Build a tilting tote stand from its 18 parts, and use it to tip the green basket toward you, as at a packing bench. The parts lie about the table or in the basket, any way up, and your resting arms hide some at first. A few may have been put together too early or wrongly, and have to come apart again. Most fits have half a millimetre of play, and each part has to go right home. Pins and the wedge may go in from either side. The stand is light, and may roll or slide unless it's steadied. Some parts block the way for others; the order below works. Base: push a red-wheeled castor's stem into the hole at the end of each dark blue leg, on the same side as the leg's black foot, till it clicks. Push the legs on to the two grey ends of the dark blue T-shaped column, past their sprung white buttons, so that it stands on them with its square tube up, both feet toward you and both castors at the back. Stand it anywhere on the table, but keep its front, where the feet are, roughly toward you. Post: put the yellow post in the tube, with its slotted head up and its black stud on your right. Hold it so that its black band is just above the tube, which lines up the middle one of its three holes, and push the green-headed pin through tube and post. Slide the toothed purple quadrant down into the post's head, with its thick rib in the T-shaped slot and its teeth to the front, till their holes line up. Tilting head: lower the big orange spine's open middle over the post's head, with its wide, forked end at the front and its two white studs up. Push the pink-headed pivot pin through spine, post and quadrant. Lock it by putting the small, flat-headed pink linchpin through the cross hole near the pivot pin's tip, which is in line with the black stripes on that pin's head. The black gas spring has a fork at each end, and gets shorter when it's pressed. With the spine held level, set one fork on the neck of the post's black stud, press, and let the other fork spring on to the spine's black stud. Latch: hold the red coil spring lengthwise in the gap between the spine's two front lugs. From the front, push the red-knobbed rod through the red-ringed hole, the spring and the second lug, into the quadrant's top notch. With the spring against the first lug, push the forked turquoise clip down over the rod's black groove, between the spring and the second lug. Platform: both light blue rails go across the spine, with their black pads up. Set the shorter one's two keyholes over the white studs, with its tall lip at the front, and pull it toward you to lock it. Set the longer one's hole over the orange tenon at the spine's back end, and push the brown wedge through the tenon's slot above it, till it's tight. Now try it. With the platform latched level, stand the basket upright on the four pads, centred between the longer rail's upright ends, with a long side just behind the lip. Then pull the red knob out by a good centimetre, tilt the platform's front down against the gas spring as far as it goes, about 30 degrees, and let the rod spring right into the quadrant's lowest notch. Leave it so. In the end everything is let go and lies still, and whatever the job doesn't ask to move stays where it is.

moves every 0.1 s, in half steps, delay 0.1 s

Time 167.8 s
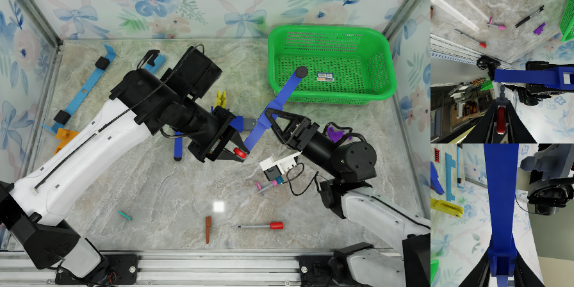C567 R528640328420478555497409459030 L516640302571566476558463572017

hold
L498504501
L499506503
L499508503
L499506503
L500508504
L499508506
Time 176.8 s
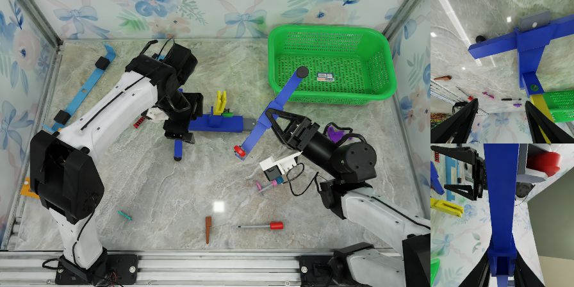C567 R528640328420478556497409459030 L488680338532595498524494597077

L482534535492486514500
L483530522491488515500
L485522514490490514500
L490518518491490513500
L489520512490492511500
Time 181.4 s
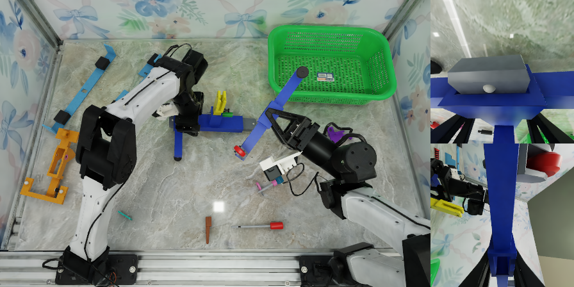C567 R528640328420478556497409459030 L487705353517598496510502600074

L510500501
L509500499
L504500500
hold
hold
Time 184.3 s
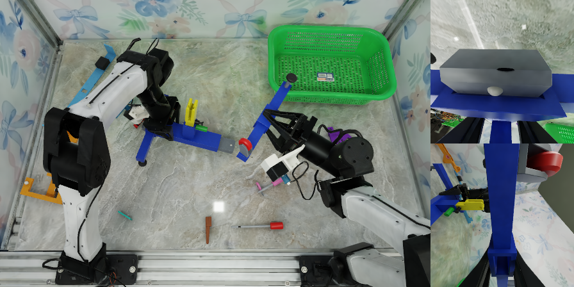C567 R527644328417485553521402506030 L470695340526594479527514595047

R497518495457488515490 L501394464510512459490
R494518494454488517490 L516404476509508466490
R494518494449486520490 L529414482510506470490
R496520493446486520490 L530418484508502471490
R496522493444486521490 L530418484507500474490
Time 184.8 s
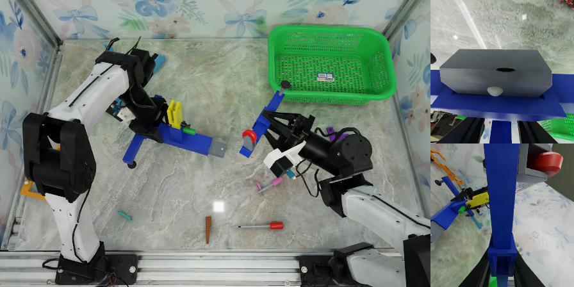C567 R526647327415489551531410532030 L466691337533592478534510593047

R496524493443488522490 L528418485507500474490
R493524493442488520490 L527422486507500477490
R493524493442488520490 L523434488506498480490
R493524493442488520490 L519452493504498483490
R493524493442488520490 L514472500503498489490
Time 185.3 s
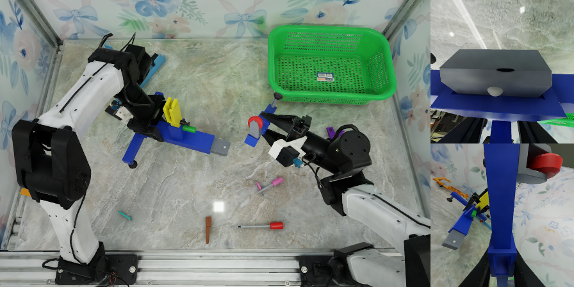C567 R525649327413494550539429559030 L468682335540589480535505594047

R493526493442488520490 L510490505502498492490
R493526493442488520490 L508498509
R493528493439488519490 L505500511
R494530494439490519490 L504502510
R496528493439490519490 L502502511
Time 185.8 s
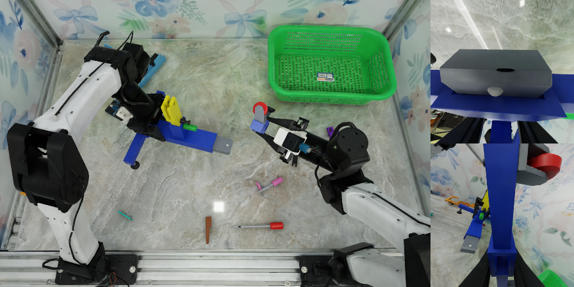C567 R524651327412498547543453577030 L469680334543588479535505594047

R496530493439490519490 L501502509
R496524493454492513490 L501502506
R497518495469494507490 L500502504
R499514494480496503490
R499512494488496500490
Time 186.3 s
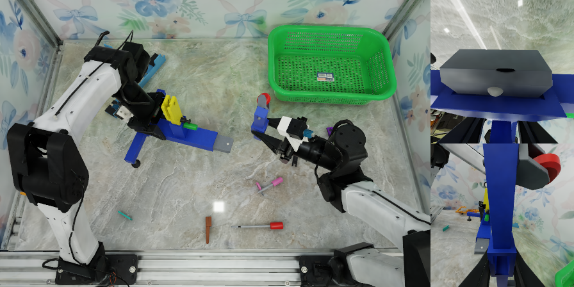C567 R524654326411501545544477587030 L469680335543588481535503594047

R499512494491496501490
R499510494493496500490
R499508494494496499490
R500508496
R501504497
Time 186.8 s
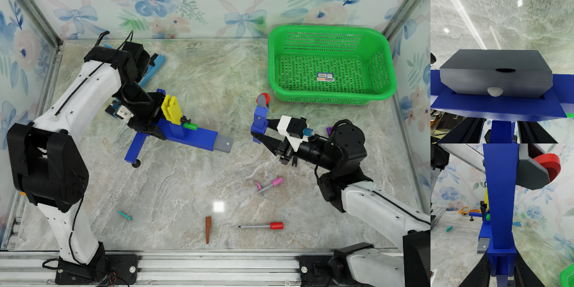C567 R523655326410503544543481588030 L469680335544588481535503594047

hold
hold
hold
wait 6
R498500501487498506490
R497506499471498511490
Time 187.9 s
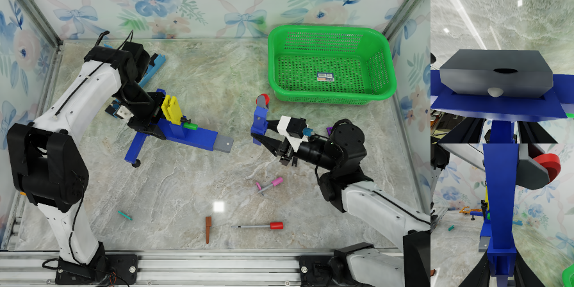C567 R523655326410504543542483589030 L469680335544588481535503594047

R494512499458496517490
R494518499450496517490
R494522499445496518490
R494526499441496518490
R494528499438496518490
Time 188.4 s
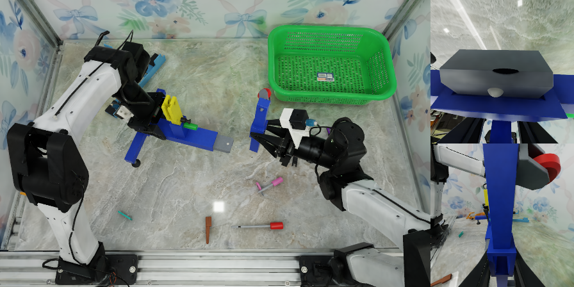C567 R523655325409504541541505591030 L469680335544588481535503594047

R494530499438498518490
R494528499438498518490
R494528499438498518490
R494528499438496518490
R494528499439496515490
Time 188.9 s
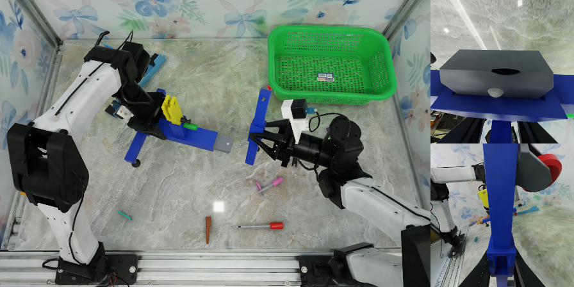C567 R522659325408508538537541583030 L469680335544588481535503594047

R493528497439498515490
R492528495439498515490
R491532496439498515490
R490532495437498516490
R490530495439498515490
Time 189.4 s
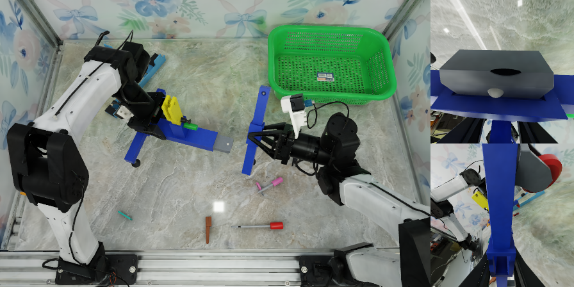C567 R522661325407512535533567567030 L469680335544588481535503594047

R490526495440498517490
R490526495441498515490
R488526496440498514490
R488522496440498514490
R488520496440498514490
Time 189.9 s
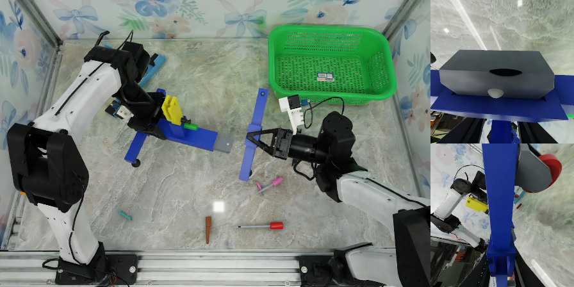C567 R521665325406514532527588540030 L469680335544588481535503594046

R487522491440498514490
R486524490440498514490
R485524491439498512490
R484520493439496512490
R481520493453496511490
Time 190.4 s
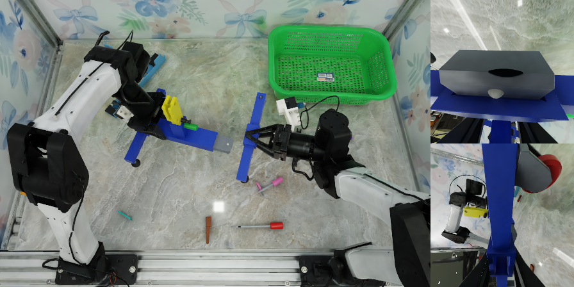C567 R520666325405517528519598506030 L469680335544588481535503594046

R479520492465496508490
R476522492473496505490
R475516494482496504490
R483510499489498502490
R488506500
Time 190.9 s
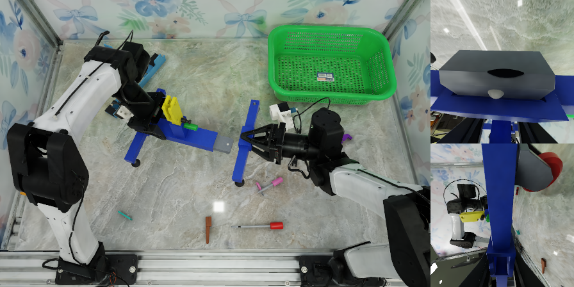C567 R517669324404518523516598489030 L469680335544588481535503594046

R492504503
R494506501
R494506501
R494508501
R494506501
R497504502
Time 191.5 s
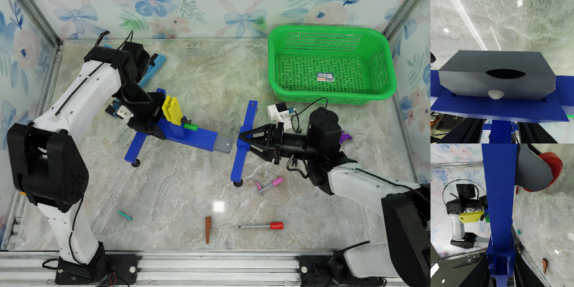C567 R516669324404518523515598488030 L469680335544588481535503594046

hold
hold
hold
hold
hold
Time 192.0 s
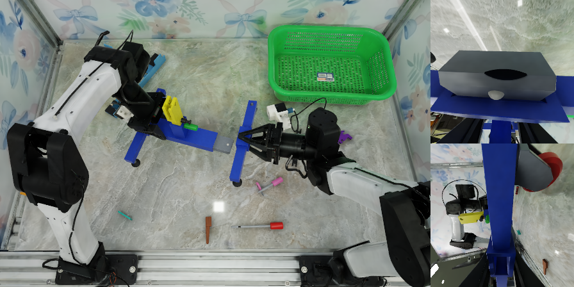C567 R516669325404518523515598488030 L469680335544588481535503594046

R496510490505504504490
R493518485508506509490
R496522482507506507490
R498522482507506507490
R500508488510508508490
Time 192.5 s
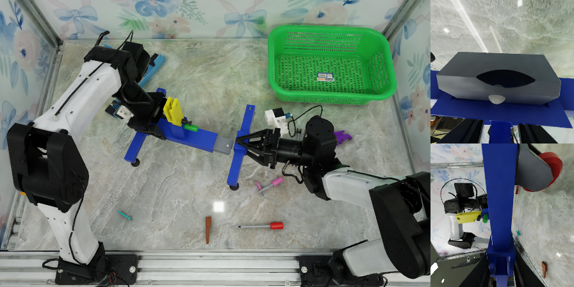C567 R514673323404515525512599490030 L469680335544588481535503594046

R499508487511508507490
R498512485509508506490
R501508490506506506490
R499506494506506506490
R495506496505506504490
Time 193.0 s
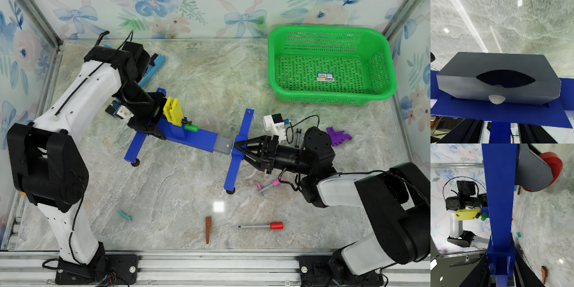C567 R513674321404510528509599494030 L469680335544588481535503594046

R495506492504504502490
R499508491
R506506494
R506508494
R505510492
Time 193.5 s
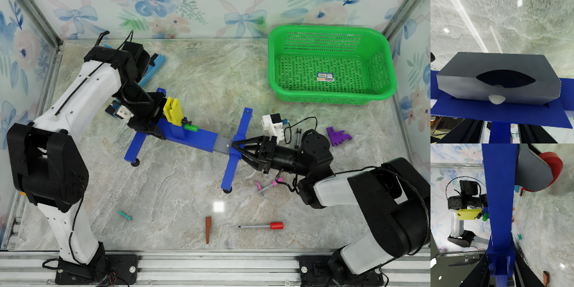C567 R512674321405507529507600497030 L469680335544588481535503594046

R505510492
R505510492
R502506496
hold
hold
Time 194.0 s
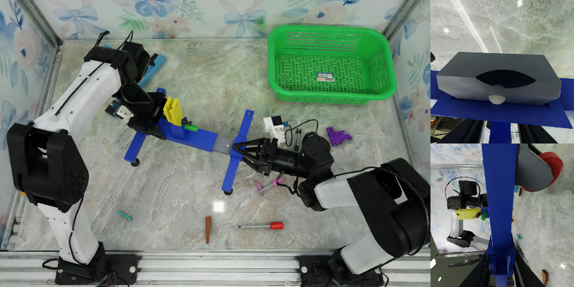C567 R512675320405508530507600497030 L469680335544588481535503594046

hold
R499504498
R499506498
R497508499
R497508499
R497504499
hold
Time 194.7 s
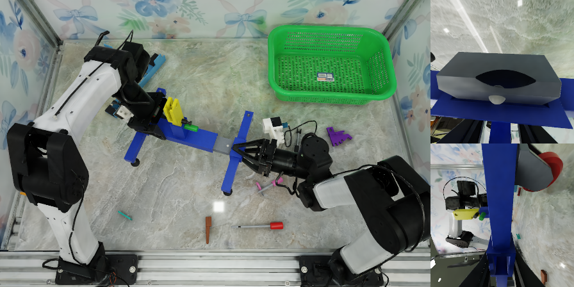C567 R512676320405508530508600496030 L469680335544588481535503594046

hold
hold
hold
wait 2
R498502501500500500508
R495502503
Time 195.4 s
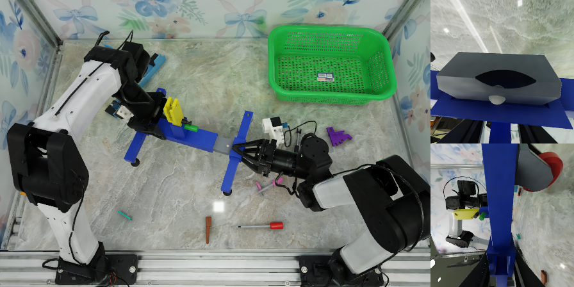C567 R512676320405508530507600496030 L469680335544588481535503594046

R493502504
R492498505
R492496505
R491496508
R494494509
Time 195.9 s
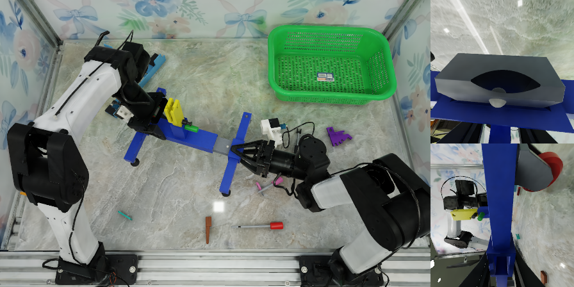C567 R511677320405509530508600496030 L469680335543588481535503594046

R494494509
R495494508
R495494508
R495494508
R495494508
R497496507
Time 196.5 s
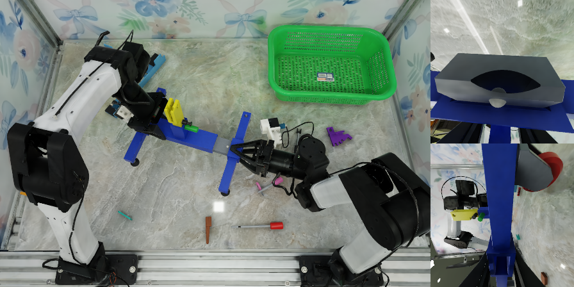C567 R510677321405508530507600497030 L469680335543588481535503594046

hold
hold
hold
hold
R498498501 L507498496499502498490
R496498500502500503500 L515498493
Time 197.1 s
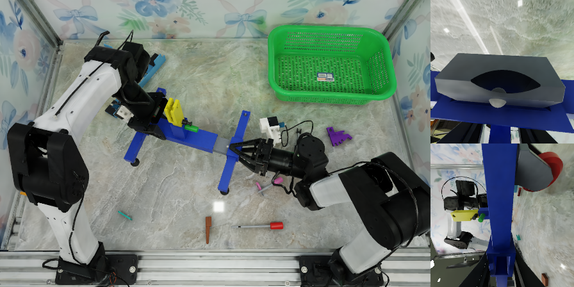C567 R510677321405508530507600496030 L469680335543588481535503594046

R494498501503500505500 L518496491497502495490
R493498500506502506500 L521494489499502494490
R493496500507502507500 L526492489497502492490
R493494500507502507500 L531492485496504490490
R493494500505502508500 L531492485496504490490
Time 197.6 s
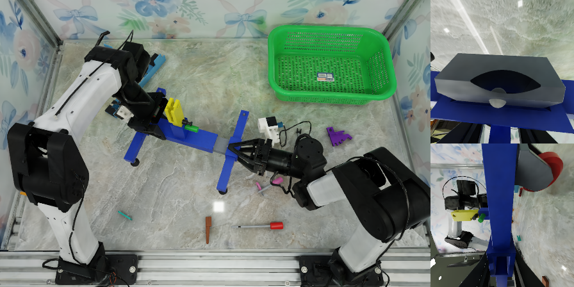C567 R509677321405505530505600498030 L469680335543588481535503594046

R493494500504502507500 L531492485496502490490
R498494504503504505500 L526492489496502490490
R497494502503504501500 L526492489496502490490
R495494503502502499500 L526492489496502490490
R495494503502502496500 L526492489496502490490
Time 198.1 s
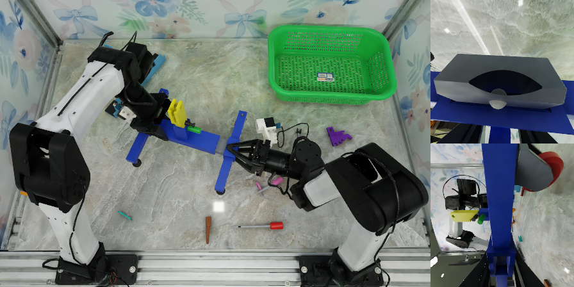C567 R508677321405503530503600498030 L471680335543588480535504594046

R495494503501502494500 L528492487496502490490
R495492503500502493500 L528492487498502489490
R494492501500502493500 L529492486498502489490
R494492501500502493500 L529492486498502489490
R494494501 L529492486499502491490
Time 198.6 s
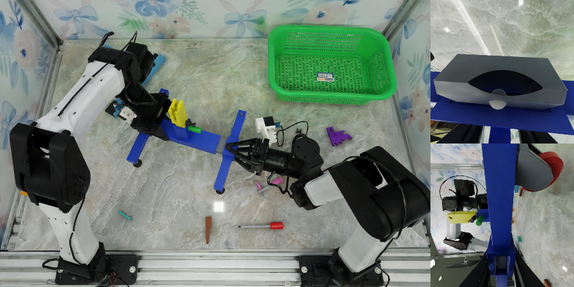C567 R508677322405507530506600497030 L471680335544588480535504594046

R494494501 L528492487499504491490
R494494501504502500500 L528492487499504491490
R494494501 L528492487499504491490
R494494501505500504500 L528492487497504492490
R496496500504500507500 L527492486497504492490
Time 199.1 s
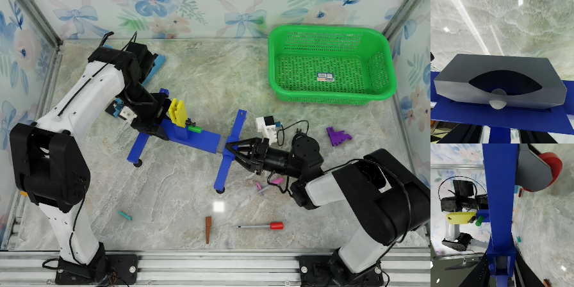C567 R508677322405508531507600497030 L471680335544588481534504594046

R496494500504500507500 L527492486497504492490
R494494499503500505500 L527492486497504492490
R497494499 L521494489499502494490
R500496500 L510496494
R503496501 L499498498499500498490
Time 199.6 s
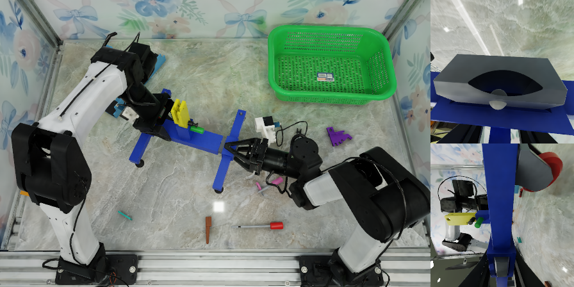C567 R507677322405506531506600497030 L473680334544588480535504594046

R503496501
L493500500500498500490
R504500500 L485502502501498502490
R504500500 L485502502
R504500500 L485502502
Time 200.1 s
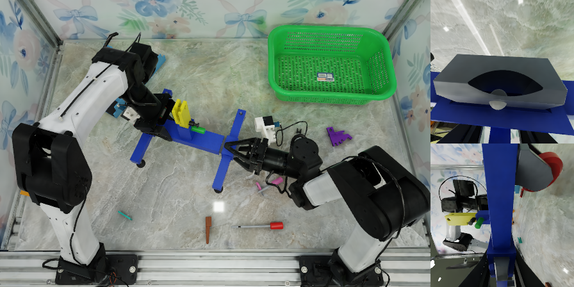C567 R507677322405505531505600498030 L474680334544588480535503594046

R504500500 L485502502
R504500500 L485502502
L485502502
L485502502
L487502501
L487502501
L491500501
L491500501
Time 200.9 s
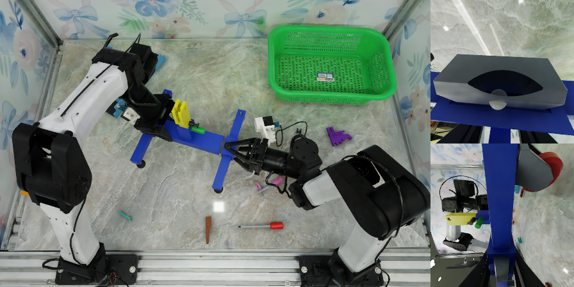C567 R507677322405505531505600498030 L473680334545587480535504594046

L491500501
L491500501
L491498501
L492498503
L492498503
L494498501
L492498503
L494498501
L494500501
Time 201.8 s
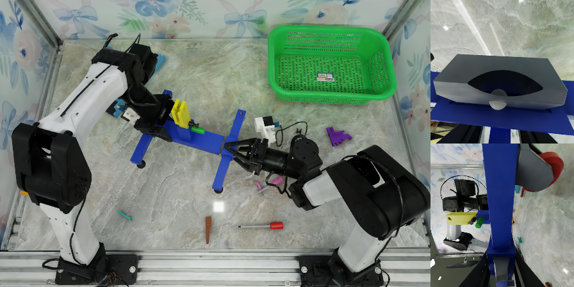C567 R507677322405505531504600499030 L474680334545587480535504594046

L494500501
L494500501
L494500501
R499500498 L503500498500500500490
R496500498 L513498494498502497490
R494500499501500502500 L518496491497502495490
R493498497 L521494489497502492490
R492498498502500503500 L526494489496502490490
R492498498 L529492486496504490490
R493500500 L529494486495502492490
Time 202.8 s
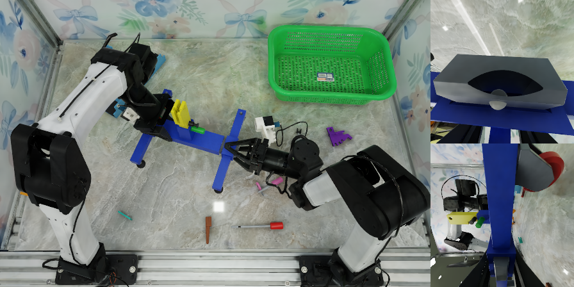C567 R507676322405503531503600500030 L474680334545587480535503594046

R492502503499500498500 L526496489495502492490
R492502503499500494500 L526496489495502492490
R492500503497500492500 L526496489495502492490
R490502504497500492500 L526496489494502490490
R489502502 L526496489494502490490
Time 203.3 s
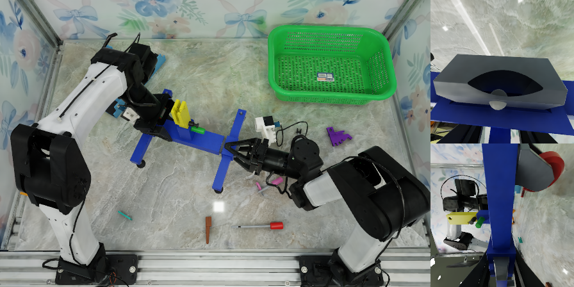C567 R507676321405505531505600499030 L474680334545587480535503594046

R489502505500500500500 L526496489495502492490
R489502505 L526496489495500492490
R489500505 L526496489495500492490
R488500503 L524496490495502492490
R489502505 L517498494496500493490
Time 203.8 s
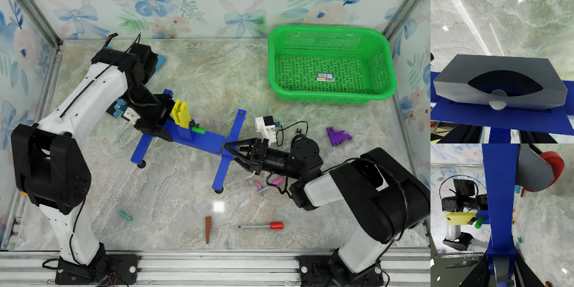C567 R507676322405505531505600499030 L474680334545587480535503594046

R492502505 L510500496497500495490
R494502506 L501502502498498497490
R496502505
R498502504 L495504503499498498490
R498504504 L492504505499498503490
